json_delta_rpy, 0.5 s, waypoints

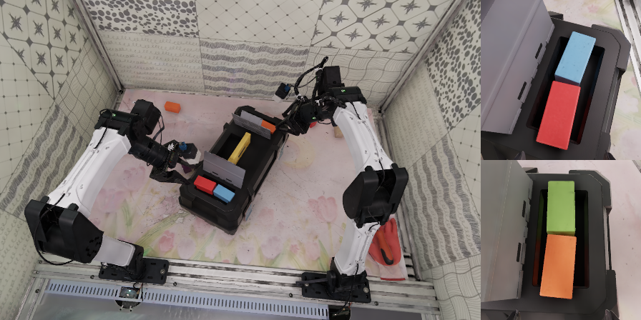R 438 -113 242, 23 64 -74, 93 -36 -2, 55. L 225 152 245, -8 -69 -72, -99 10 1, 50. Camera -121 -6 934, 51 2 -86, 8 -100 2

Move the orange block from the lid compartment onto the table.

{"right": {"position": {"x": 15.1, "y": 40.8, "z": -43.4}, "rotation": {"roll": -0.1, "pitch": -0.3, "yaw": -1.5}, "grip": 0.58}, "left": {"position": {"x": 0.9, "y": -37.0, "z": -44.1}, "rotation": {"roll": -0.1, "pitch": 0.0, "yaw": -13.9}, "grip": 0.54}}
